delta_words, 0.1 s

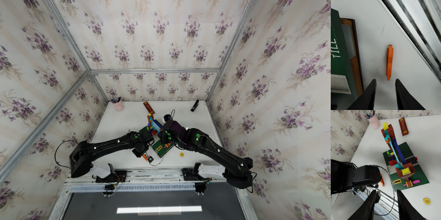R -17 575 296, -52 70 49, 85 36 39, 36. L -165 804 266, 3 100 2, -68 4 -74, 34. Camera 883, 0 76 65, 100 0 0

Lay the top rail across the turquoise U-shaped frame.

R right 0 open 1 L left 7 up 1 near 5 tipnear 1 cw 1 tipleft 2 close 1
